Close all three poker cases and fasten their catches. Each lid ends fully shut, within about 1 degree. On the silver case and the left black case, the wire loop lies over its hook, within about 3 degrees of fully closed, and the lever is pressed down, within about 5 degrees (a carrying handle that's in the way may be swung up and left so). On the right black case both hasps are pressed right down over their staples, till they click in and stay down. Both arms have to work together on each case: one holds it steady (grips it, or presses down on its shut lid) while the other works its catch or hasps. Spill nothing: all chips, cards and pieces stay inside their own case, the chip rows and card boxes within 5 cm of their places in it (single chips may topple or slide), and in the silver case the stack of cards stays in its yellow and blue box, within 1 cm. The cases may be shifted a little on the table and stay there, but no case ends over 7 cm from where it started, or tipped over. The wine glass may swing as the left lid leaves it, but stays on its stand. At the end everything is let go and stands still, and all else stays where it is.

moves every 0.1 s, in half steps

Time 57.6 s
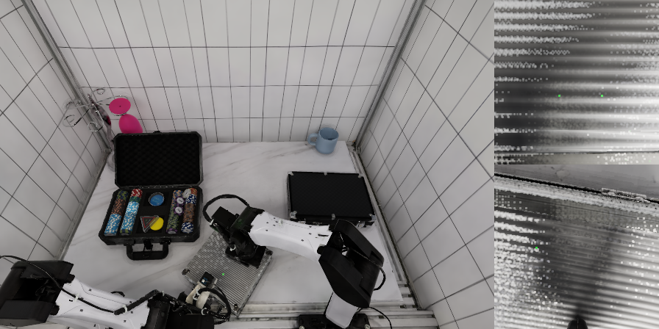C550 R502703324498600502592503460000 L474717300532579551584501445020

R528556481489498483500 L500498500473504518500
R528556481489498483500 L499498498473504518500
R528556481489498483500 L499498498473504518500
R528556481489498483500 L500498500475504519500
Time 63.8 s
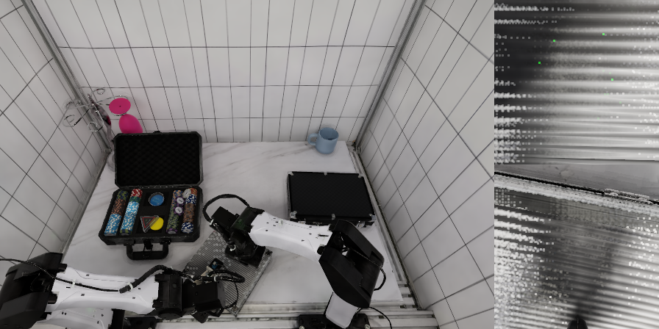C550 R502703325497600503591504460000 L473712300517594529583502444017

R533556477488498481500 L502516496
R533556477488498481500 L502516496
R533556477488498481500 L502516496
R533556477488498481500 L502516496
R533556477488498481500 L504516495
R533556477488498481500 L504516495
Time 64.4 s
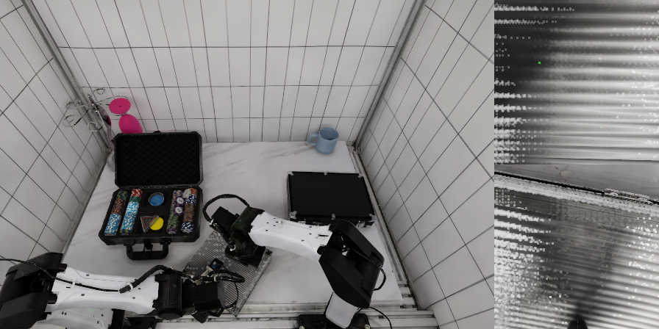C550 R502703325497600503591504460000 L473712300517594529583502444017

R536558478488498481500 L496514491504500495515
R537560477488498481500 L491510484513502490515
R539564475488498481500 L487508482524502485509
R541566474488498481500 L475506481530502487500
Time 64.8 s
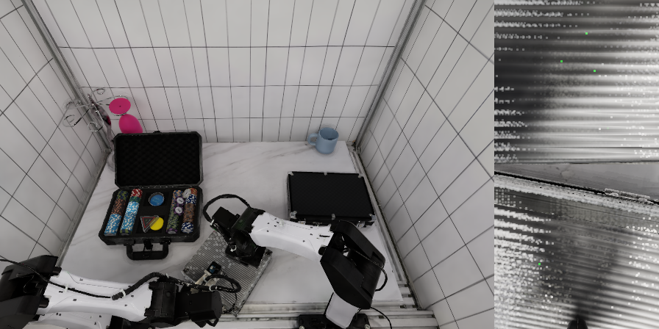C550 R502703325496600503591505460000 L475711299526589538583499444031

R539566473487498480500 L469514486522500496500
R542570473486498478500 L466518485522500499500
R544572472486498478500 L466522485523500497500
R544572472486498478500 L459526486518502504500
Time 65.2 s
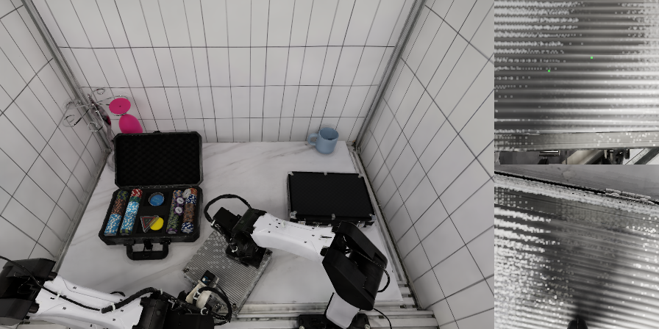C550 R502703325495600504591506460000 L476709298535580549582499443031

R544574472485498476500 L457530493524500505500
R545576471485498476500 L459528496528500501500
R545576471483498475500 L460532493536502501500
R545576471483498475500 L457536500540502503500
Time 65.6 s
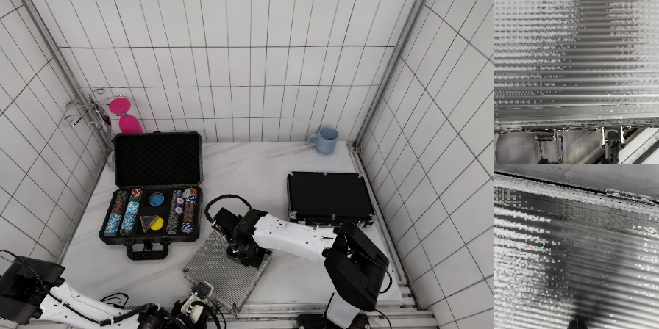C550 R502703325494600505591507460000 L475710295542567561581501442031

R545576471483498475500 L460530507528498507500
R545576471483498475500 L463524511517498509500
R545576471483498475500 L466520511508498514500
R545576471483498475500 L462526509505500519500
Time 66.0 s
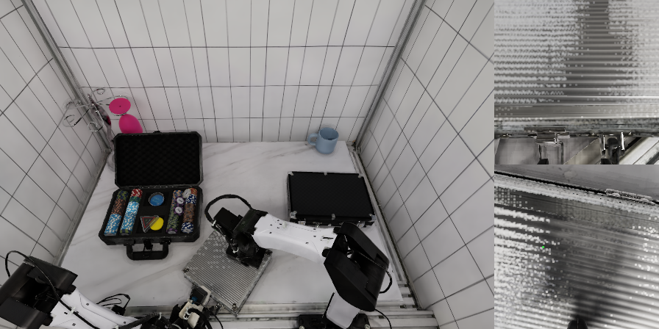C550 R502703325494600505591507460000 L475710295545559567583501444031

R545576471483498475500 L459532506503502523500
R545576471483498475500 L458534504504504525500
R545576471483498475500 L460532503504504525500
R545576471483498475500 L468524501500504520500
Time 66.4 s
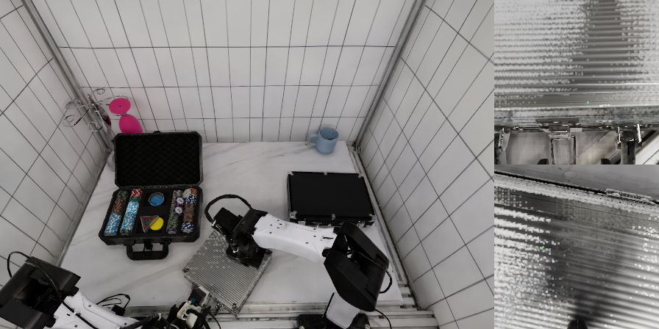C550 R502703325494600505591507460000 L472712296542560568582506444031

R545576471483498475500 L480514500500502513500
R545576471483498475500 L489510498496502508500
R545576471483498475500 L496506498
R545576471483498475500 L499504498
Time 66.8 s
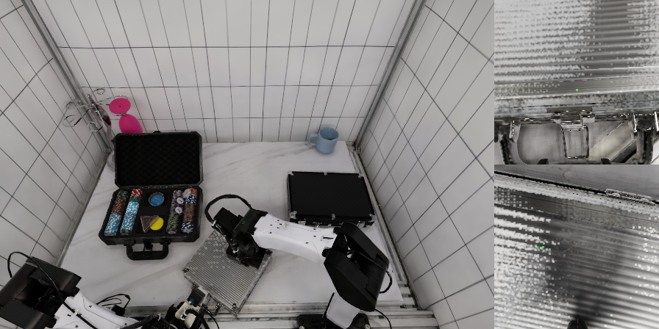C550 R502703325494600505591507460000 L470714296540562568582510443032

R545576471483498475500
R545576471483498475500
R545576471483498475500 L504498499
R545576471483498475500 L504496499
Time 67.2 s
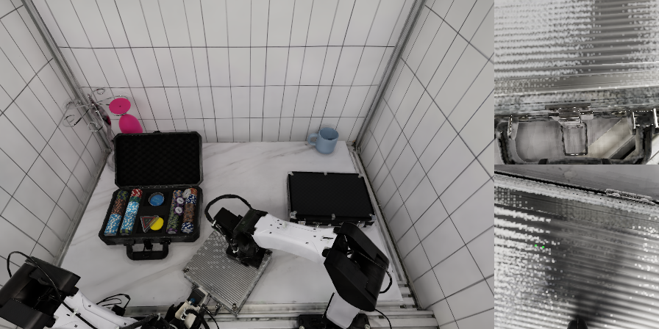C550 R502703325494600505591507460000 L470714296540563567581509443032

R545576471483498475500
R545576471483498475500
R545576471483498475500 L506502508500500503500
R545576471483498475500 L511506514496502505500
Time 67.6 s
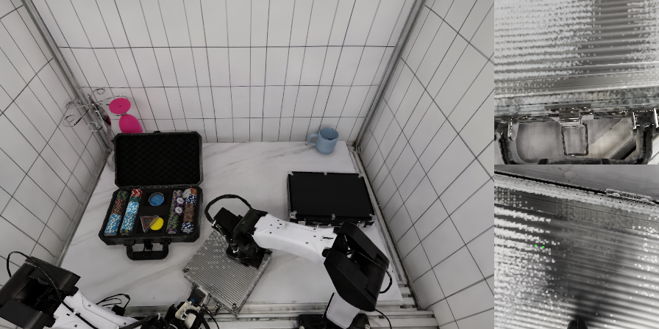C550 R502703325494600505591507460000 L470714296539563567581510442032

R545576471483498475500 L509508516496502505500
R545576471483498475500 L511510512
R545576471483498475500 L513510508
R545576471483498475500 L514510509
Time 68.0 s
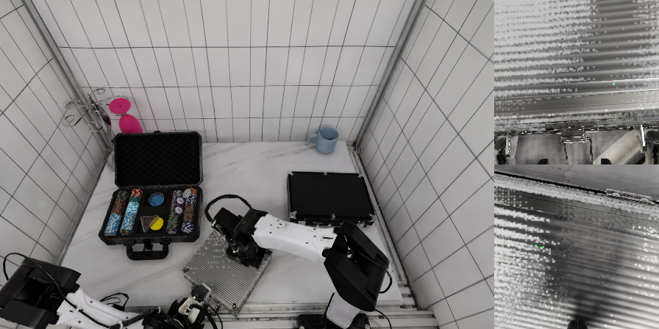C550 R502703325494600505591507460000 L471715299539565566581511442032

R545576471483498475500 L510510507
R545576471483498475500 L509512508
R545576471483498475500 L510512510
R545576471483498475500 L507510510
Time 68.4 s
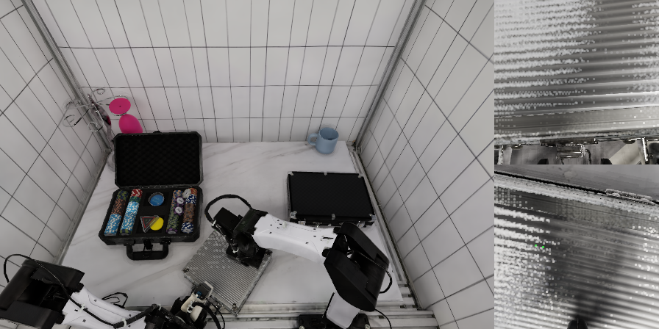C550 R502703325494600505591507460000 L472716300539565566580511442032

R545576471483498475500 L506508505
R545576471483498475500 L504506502
R545576471483498475500 L503506500
R545576471483498475500 L501506502
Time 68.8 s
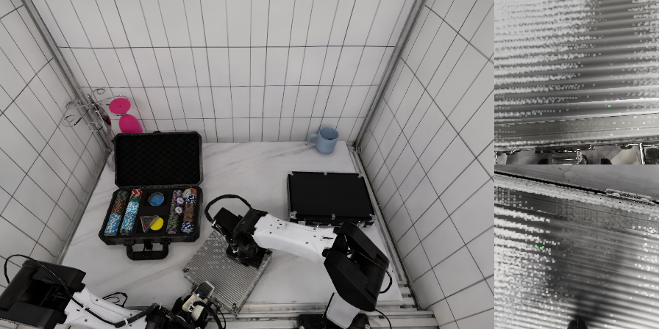C550 R502703325494600505591507460000 L473716300540565565580511441032

R545576471483498475500 L500506503
R545576471483498475500 L500504503
R545576471483498475500
R545576471483498475500
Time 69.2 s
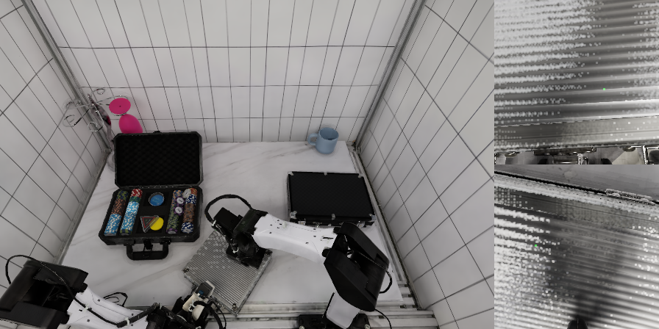C550 R502703325494600505591507460000 L473717301539565565580511441032

R545576471483498475500
R545576471483498475500 L494500502500500500493
R545576471483498475500 L489500506500500500493
R545576471483498475500 L488500507500500500495
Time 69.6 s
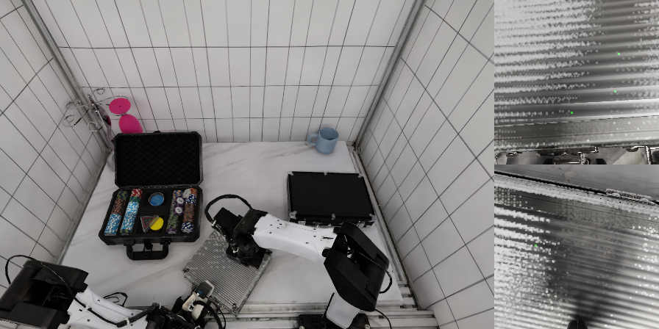C550 R502703325494600505591507460000 L473717301539565565580510441026

R545576471483498475500 L486500508
R545576471483498475500 L489500506
R545576471483498475500 L489500506
R545576471483498475500 L489500506
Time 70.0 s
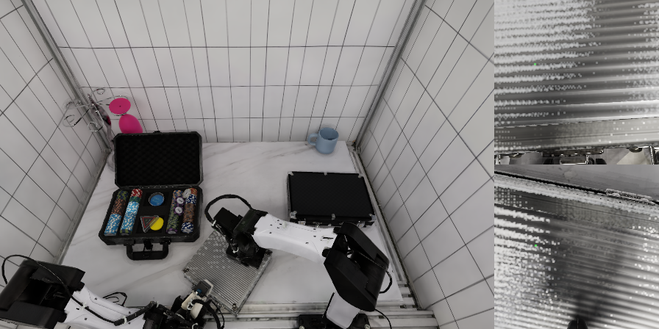C550 R502703325494600505591507460000 L473717301541565564580509441025

R545576471483498475500 L489500506504498505500
R545576471483498475500 L489498506
R545576471483498475500 L489498506
R545576471483498475500 L491498504
R545576471483498475500 L492498506
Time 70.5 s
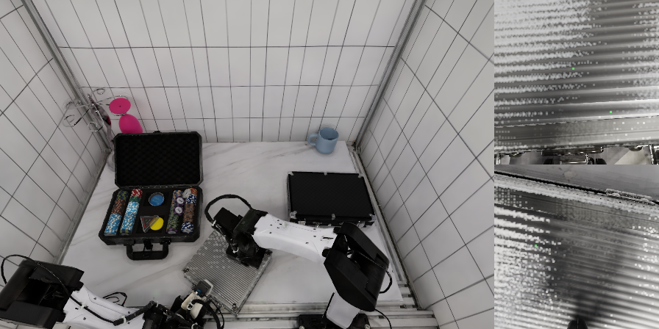C550 R502703325494600505591507460000 L473717301541565564580509441025

R545576471483498475500 L492498506
R545576471483498475500 L494498505
R545576471483498475500 L494498505
R545576471483498475500 L494500505
R545576471483498475500 L494500505
R545576471483498475500 L494498505496498508500
R545576471483498475500 L495498504490500513500
R545576471483498475500 L497498502482500516500
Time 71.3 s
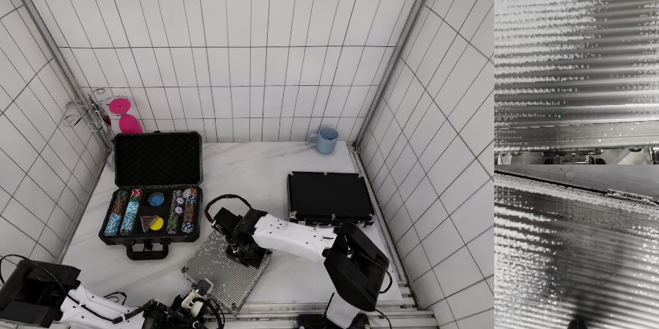C550 R502703325494600505591508460000 L472716301539567563580509441025

R547576469482498473500 L498500501476500518500
R547576469482498473500 L499502498473502521500
R547576466482496473500 L500502497472504519500
R547576466482496473500 L501502494472504519500
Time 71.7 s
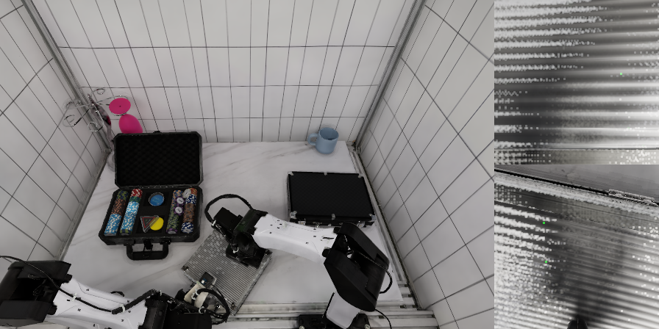C550 R501703325493600505591508460000 L472716302531577555581509442025

R547576466482496473500 L501500494470506520500
R547576466482496473500 L501500494470506520500
R547576466482496473500 L502500493470506520500
R547576466482496473500 L502502493472506519500
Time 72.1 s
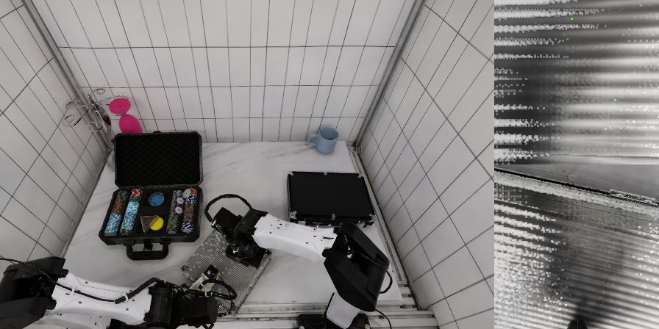C550 R501703325493600506591509460000 L471716302524587544580508441025

R549576465482496473500 L504502492473506518500
R549576465482496473500 L504500492480506513500
R549576465482496473500 L504498492486506508500
R549576465481496472500 L504496492491506504500
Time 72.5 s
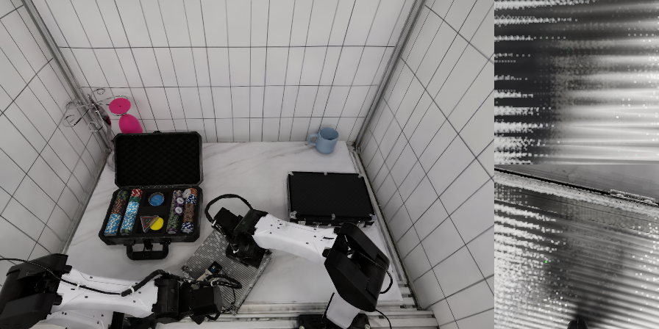C550 R501703325493600506591509460000 L471715302517592535580508440025

R549576465481496472500 L505496494494506502500
R549576465481496472500 L505494494497504500500
R549576465481496472500 L506492495
R549576465481496472500 L506490495502504496500
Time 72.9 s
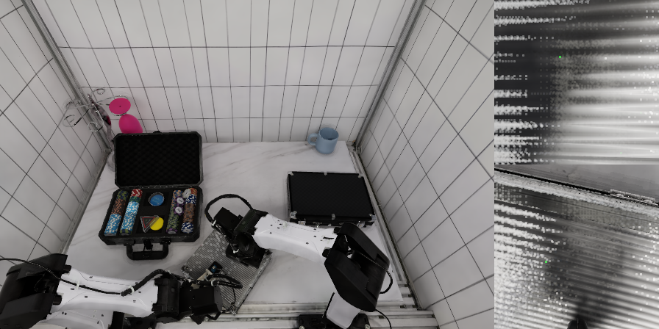C550 R501703325493600506591509460000 L471715302517592535579508440025

R547576466482496473500 L505488496504504495500
R547576466482496473500 L506486498505504494500
R549576465481496472500 L507488500507504492500
R549576465481496472500 L509492498507504492500
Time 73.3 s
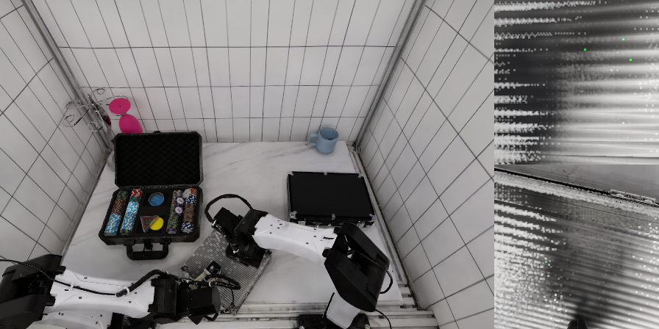C550 R501703325493600506591509460000 L470714302517591537579509439025

R549576465481496472500 L515494496504504492500
R549576465481496472500 L513494498502502493500
R549576465481496472500 L513496498502502493500
R549576465482496473500 L513496498501502492500
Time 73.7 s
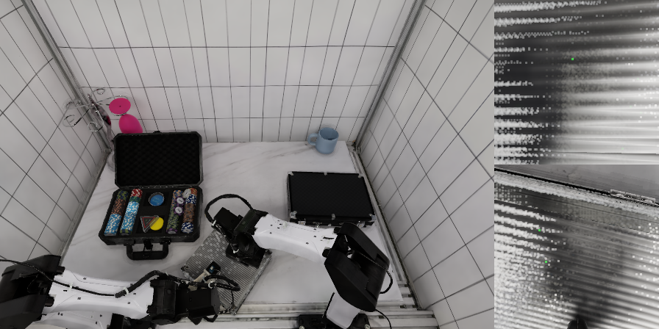C550 R501703325493600506591509460000 L470714302518591538579510439025

R549576465482496473500 L513496498500502493500
R549576465481496472500 L513496498500500493500
R549576465481496472500 L513496498
R549576465481496472500 L512496499
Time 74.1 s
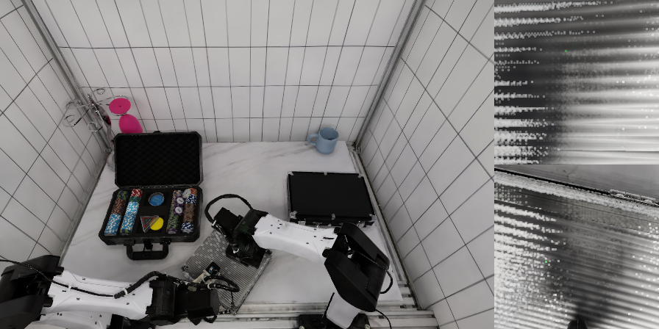C550 R501703325493600506591509460000 L470714302518590538579510439025

R549576465481496472500 L512498499
R549576465481496472500 L510498497
R549576465481496472500 L509498498
R547576466482496473500 L509498498
R547576466482496473500 L509498498
R549576465481496472500 L509498498
R549576465481496472500 L506500498
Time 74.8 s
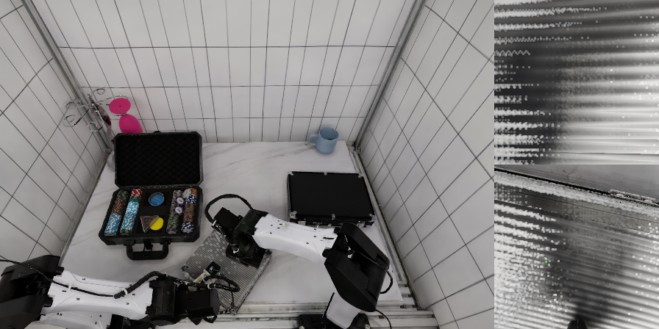C550 R501703325493600506591509460000 L471713302519590539579509439025

R549576465481496472500 L505500496
R549576465481496472500 L503500498
R549576465481496472500
R549576465481496472500
R549574465482496473500
R547574466482496473500
R549576465481496472500
R549576465481496472500
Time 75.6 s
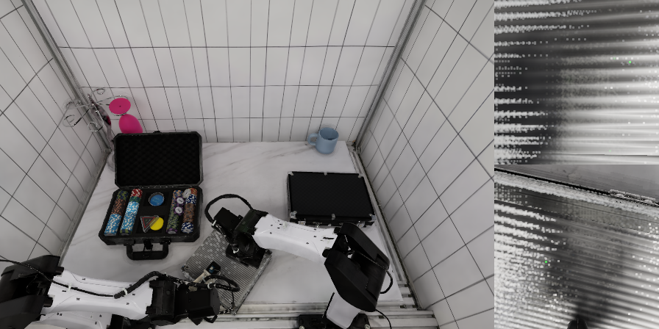C550 R501703325493600506591509460000 L471713302520590539579509439025

R549576465481496472500
R549576465481496472500
R549576465481496472500
R549576465481496472500
R549576465481496472500 L498498494509502496507
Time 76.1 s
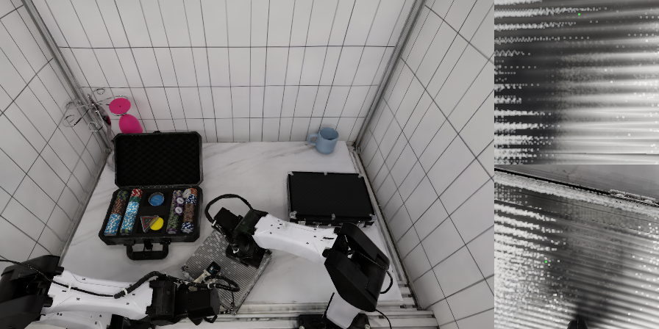C550 R501703325493600506591509460000 L471713302520590538579508439026

R549576465481496472500 L496498488516502491507
R549574465482496473500 L492500486526500485500
R549574465482496473500 L487504492534494482500
R549576465481496472500 L487504502539492478500
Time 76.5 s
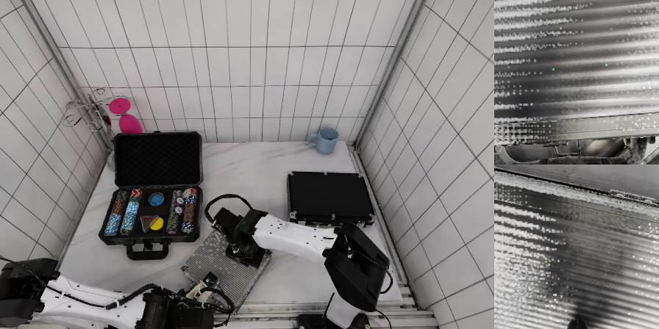C550 R501703325493600506591509460000 L471714297527585545576509436031

R549576465481496472500 L492500509541490474500
R549576465481496472500 L494496512541488471500
R549576465481496472500 L497492512541488469500
R549576465481496472500 L496492515532488476500
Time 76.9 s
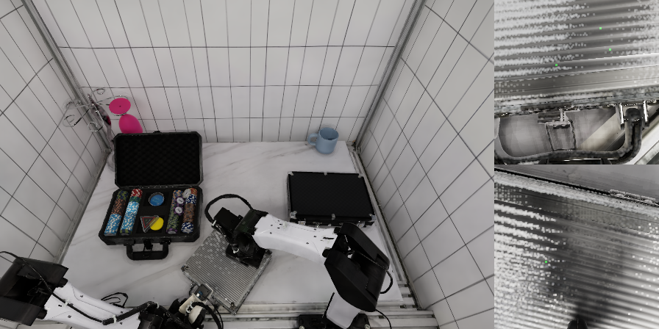C550 R501703325493600506591509460000 L470715295536573557577511437031

R549576465481496472500 L495492519524488485500
R549576465481496472500 L496490521514490489500
R549576465481496472500 L493494518512492496500
R549576465482496473500 L491498514509496498500
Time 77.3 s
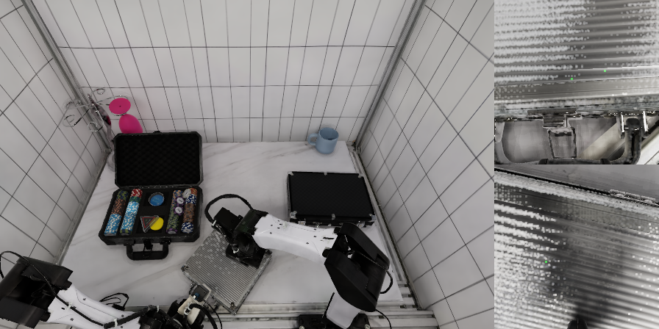C550 R501703325493600506591509460000 L471714297539569562580509440031

R549574465482496473500 L488500514510496500500
R549576465481496472500 L488502511508496501500
R549576465481496472500 L492500506506498501500
R549576465481496472500 L497500502
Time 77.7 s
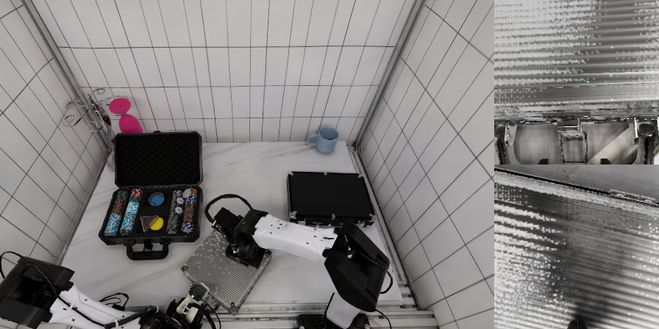C550 R501703325493600506591509460000 L470714298538566565581511442031

R549576465481496472500
R549576465481496472500
R549576465481496472500
R549576465481496472500
R549576465481496472500 L501504502492502503500
R549574465482496473500 L505506506486502505500
R549574465482496473500 L506508508482504506500
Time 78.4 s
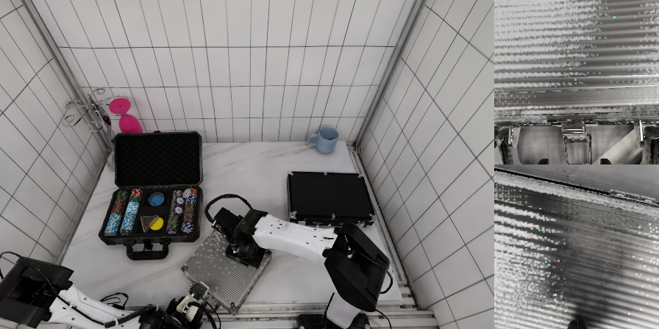C550 R501703325493600506591509460000 L469714299536567564581511443031

R549576465481496472500 L510508507478506507500
R549576465481496472500 L513512500474508509500
R549576465481496472500 L516516498473508511500
R549576465481496472500 L519516495473510511500
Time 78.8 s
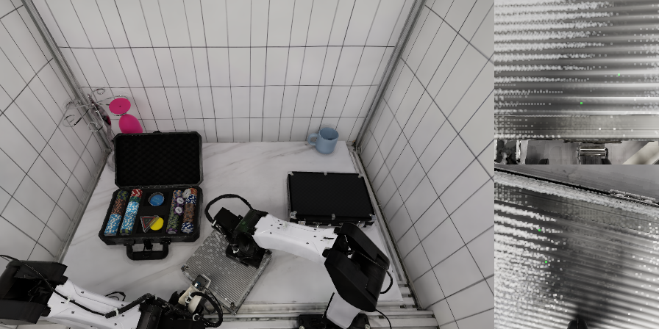C550 R501703325493600506591509460000 L468716302533573560581510443031

R549576465481496472500 L524510492478510507500
R549576465481496472500 L526508491481510505500
R549576465481496472500 L522506489485508504500
R549576465481496472500 L522504486486508501500
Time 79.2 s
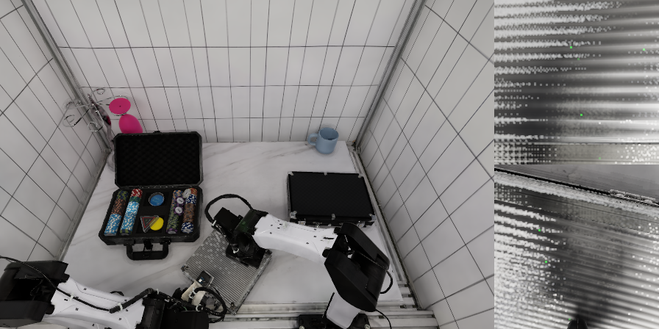C550 R501703325493600506591509460000 L469717303529578556581511442031

R549576465481496472500 L521504484487508500500
R549574465482496473500 L521502484488508497500
R549574465482496473500 L520502487488506497500
R549576465481496472500 L522502486488506497500
R549576465481496472500 L522502486488506497500
R549576465481496472500 L522502486488506497500
R549576465481496472500 L513500490488506497500
R549576465481496472500 L506498495488506497500
R549576465481496472500 L504498495489506498500
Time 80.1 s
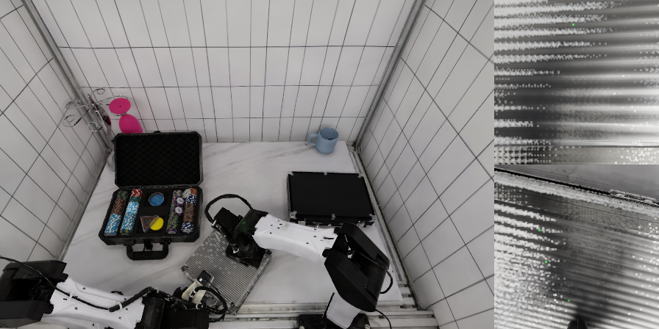C550 R501703325493600506591509460000 L469717303530579554580510441031

R549576465481496472500 L506494491490506497500
R549576465481496472500 L508492487493506498500
R549574465482496473500 L508492484493504500500
R547574466482496473500 L511490482493504500500
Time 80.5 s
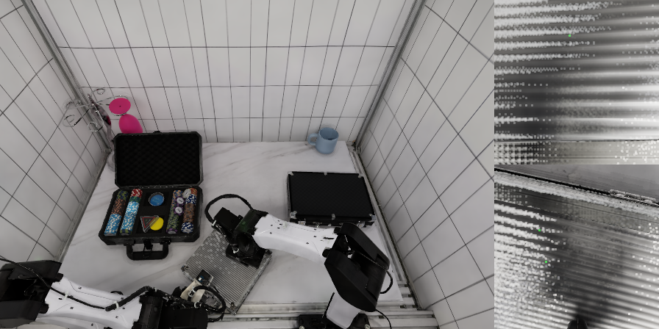C550 R501703325493600506591509460000 L469717303530579553580509441031

R549576465481496472500 L514490482493504498500
R549576465481496472500 L519488483494502495500
R549576465481496472500 L518490487494502495500
R549576465481496472500 L517490489495500496500
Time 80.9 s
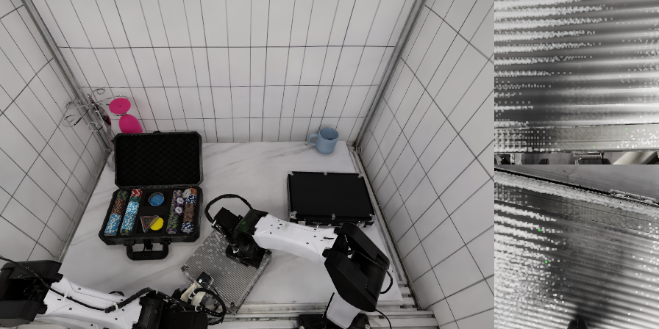C550 R501703325493600506591509460000 L469716301530580552579510440031

R549576465481496472500 L517492492495500496500
R549576465481496472500 L517492492495500496500
R549576465481496472500 L517492492494502495500
R549576465481496472500 L517492492494502495500
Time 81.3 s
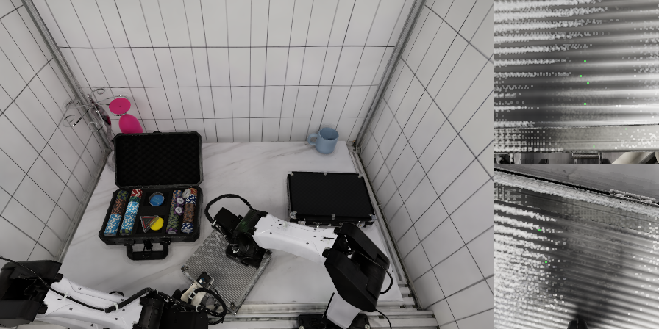C550 R501703325493600506591509460000 L469716301530580552579510440031

R549574465482496473500 L515494494495502496500
R549574465482496473500 L511496494
R549576465481496472500 L505498496
R549576465481496472500
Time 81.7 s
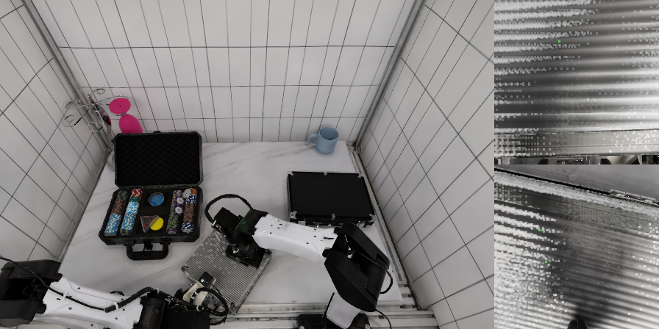C550 R501703325493600506591509460000 L471715300532580551579507439031

R549576465481496472500
R549576465481496472500
R549576465481496472500
R549576465481496472500
R549576465481496472500 L500502503500500500508
